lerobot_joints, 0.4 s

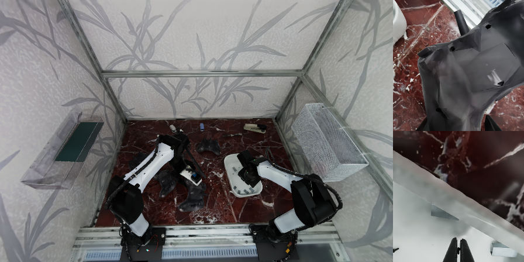R joints 21 92 48 -42 9 70, 257 -230 26, 13 -11 -99, -77 -64 -3, 2. L joints -29 97 85 -84 32 105, 199 88 176, -35 -40 -85, -74 67 -2, 52. Camera -82 64 912, 62 -2 -79, -2 -100 0
{"right_j1.pos": 20.9, "right_j2.pos": 91.6, "right_j3.pos": 48.4, "right_j4.pos": -42.5, "right_j5.pos": 8.8, "right_j6.pos": 70.5, "right_grip.pos": 2, "left_j1.pos": -29.1, "left_j2.pos": 97.4, "left_j3.pos": 84.9, "left_j4.pos": -84.4, "left_j5.pos": 31.7, "left_j6.pos": 104.6, "left_grip.pos": 56}

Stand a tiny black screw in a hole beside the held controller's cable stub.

{"right_j1.pos": 21.0, "right_j2.pos": 91.3, "right_j3.pos": 48.9, "right_j4.pos": -43.4, "right_j5.pos": 9.2, "right_j6.pos": 70.5, "right_grip.pos": 0, "left_j1.pos": -29.1, "left_j2.pos": 97.4, "left_j3.pos": 84.9, "left_j4.pos": -84.4, "left_j5.pos": 31.7, "left_j6.pos": 104.6, "left_grip.pos": 12}
